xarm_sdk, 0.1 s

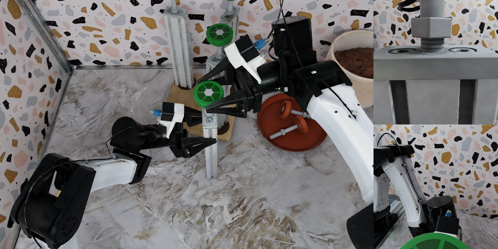R 349 5 383, -28 96 -6, 96 28 1, 58. L 351 5 248, 7 -98 16, -100 -7 -1, 61. Camera 0 -10 853, 51 10 -85, 6 -100 -8
right.set_servo_cartesian([349.1, 5.2, 382.8, 173.5, -86.8, 112.9])
right.set_gripper_position(528)
left.set_servo_cartesian([351.1, 5.2, 247.6, -2.4, -80.7, 96.3])
left.set_gripper_position(554)

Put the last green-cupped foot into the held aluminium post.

right.set_servo_cartesian([353.6, 6.8, 384.1, 164.9, -86.5, 117.2])
right.set_gripper_position(156)
left.set_servo_cartesian([353.1, 5.9, 247.8, -0.5, -80.6, 95.2])
left.set_gripper_position(185)
